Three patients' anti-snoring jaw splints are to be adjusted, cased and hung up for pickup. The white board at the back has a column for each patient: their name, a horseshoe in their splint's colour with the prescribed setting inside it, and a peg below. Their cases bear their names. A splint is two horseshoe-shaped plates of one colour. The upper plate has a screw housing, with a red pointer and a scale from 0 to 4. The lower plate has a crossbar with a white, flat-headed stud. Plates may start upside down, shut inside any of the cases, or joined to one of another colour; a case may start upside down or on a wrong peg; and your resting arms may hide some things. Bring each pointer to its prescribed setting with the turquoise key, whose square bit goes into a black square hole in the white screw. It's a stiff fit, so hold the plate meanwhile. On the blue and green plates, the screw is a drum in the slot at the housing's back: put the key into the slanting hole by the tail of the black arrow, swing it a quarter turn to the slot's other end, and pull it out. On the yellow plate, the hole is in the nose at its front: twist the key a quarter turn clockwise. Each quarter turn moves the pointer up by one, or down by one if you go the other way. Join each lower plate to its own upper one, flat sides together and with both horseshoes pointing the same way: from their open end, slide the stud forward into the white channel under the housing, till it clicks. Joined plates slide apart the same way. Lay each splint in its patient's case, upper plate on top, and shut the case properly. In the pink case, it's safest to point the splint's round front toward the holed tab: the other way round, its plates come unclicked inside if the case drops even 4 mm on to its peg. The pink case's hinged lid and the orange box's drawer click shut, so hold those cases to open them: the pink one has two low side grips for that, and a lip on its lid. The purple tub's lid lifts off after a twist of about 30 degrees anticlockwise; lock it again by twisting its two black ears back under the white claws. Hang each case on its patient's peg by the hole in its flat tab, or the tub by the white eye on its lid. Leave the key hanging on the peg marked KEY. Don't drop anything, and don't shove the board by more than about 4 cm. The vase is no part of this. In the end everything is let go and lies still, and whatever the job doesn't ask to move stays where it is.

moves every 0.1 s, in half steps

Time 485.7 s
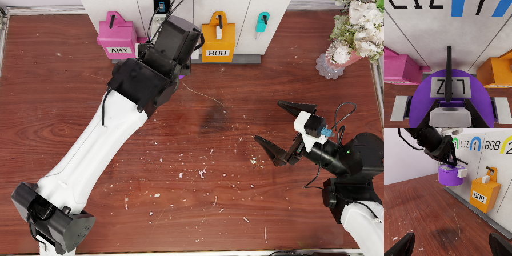C576 R544663295418511556556500583090 L487660336498569573600500503028

hold
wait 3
L499496496
L500492492
L499484479
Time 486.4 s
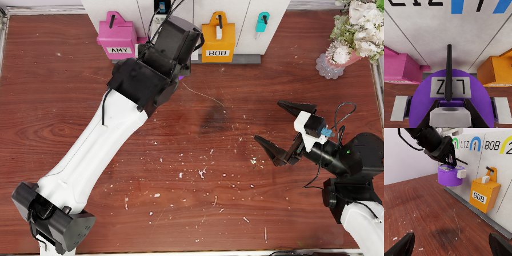C576 R544663295418511556556500583090 L487661336497569572600501503028

L500474467
L497464454
L493452445
L496452441
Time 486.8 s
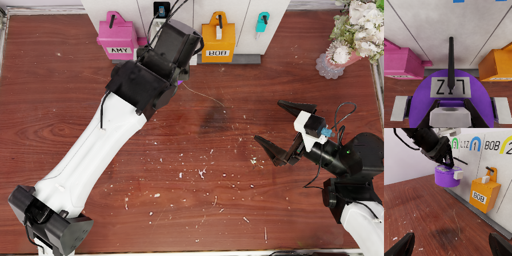C576 R544663295418511556556500583090 L486660332497571570600502502028

L497458448507498498490
L495478462507496498490
L493494478507496498490
L495496488507496498490
